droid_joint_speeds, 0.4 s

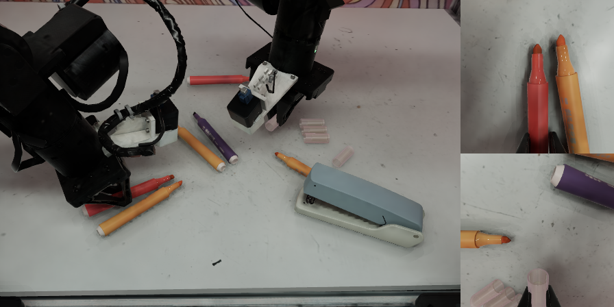R joints 36 112 79 -54 -1 -105, 295 -83 43, 3 5 -100, 63 77 6, 14. L joints -40 75 30 -27 6 20, 172 130 17, 16 -29 -94, -88 -48 0, 14. Camera -142 9 411, 70 -4 -71, -2 -100 3

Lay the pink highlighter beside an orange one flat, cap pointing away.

[-0.11, -0.23, -0.38, 0.83, -0.15, 0.08, 1.00, 0.16, 0.01, 0.42, -0.48, 0.21, 0.06, 1.00]
